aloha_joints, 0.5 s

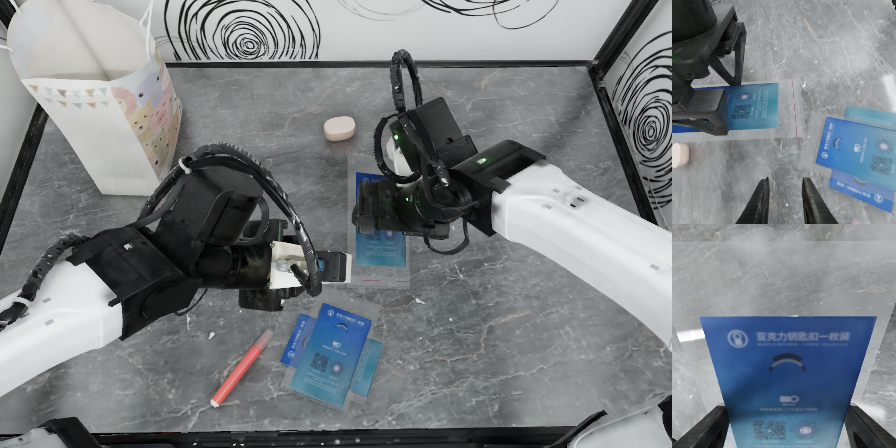R joints 31 96 70 -40 -9 30, 325 -77 129, 29 35 -89, 10 -94 -33, 79. L joints -42 76 51 -22 20 51, 233 23 167, 25 -68 -69, -93 4 -37, 24. Camera 3 1 721, 47 -1 -88, 0 -100 1
[-0.738, 1.329, 0.883, -0.378, 0.352, 0.894, 0.25, 0.545, 1.667, 1.228, -0.690, -0.151, 0.522, 0.85]

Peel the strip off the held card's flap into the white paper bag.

[-0.738, 1.329, 0.883, -0.378, 0.352, 0.894, 0.26, 0.556, 1.636, 1.251, -0.666, -0.153, 0.538, 0.70]
